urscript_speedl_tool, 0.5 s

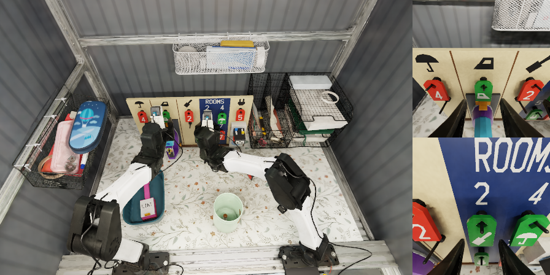R -8 686 607, 0 18 98, 100 1 -1, 51. L -186 627 575, -2 18 98, 100 1 2, 50. Camera 900, -1 79 61, 100 2 0

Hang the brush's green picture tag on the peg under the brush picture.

speedl(in_tool([0.000, 0.005, 0.009, -0.03, 0.00, 0.00]), a=5) # right
rq_move(138) # right
speedl(in_tool([0.000, 0.000, 0.000, 0.00, 0.00, 0.00]), a=5) # left
rq_move(113) # left
